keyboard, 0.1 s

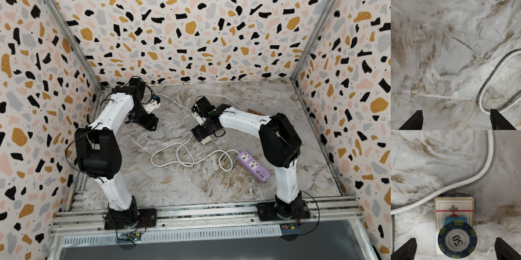R 26 821 519, -20 94 29, 82 -1 57, 88. L -228 750 515, 8 99 14, 86 0 -51, 72. Camera 879, -2 84 54, 100 2 0

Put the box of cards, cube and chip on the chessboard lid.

R> f8 x1
